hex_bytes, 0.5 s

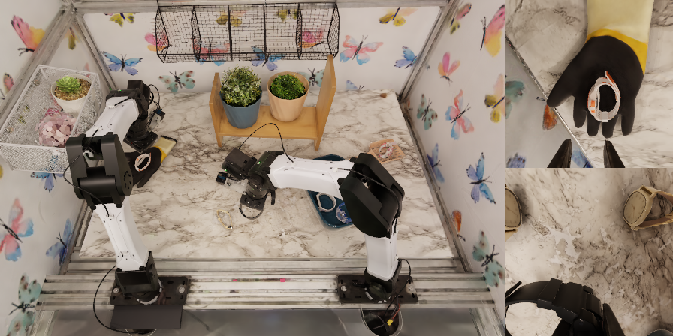R -11 809 433, -9 96 27, 33 -23 92, 20. L -380 760 587, -34 93 12, 82 35 -45, 25. Camera 883, -2 83 55, 100 2 0

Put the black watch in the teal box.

7F37F481D8017EF7F9D31800800800800800800B5F
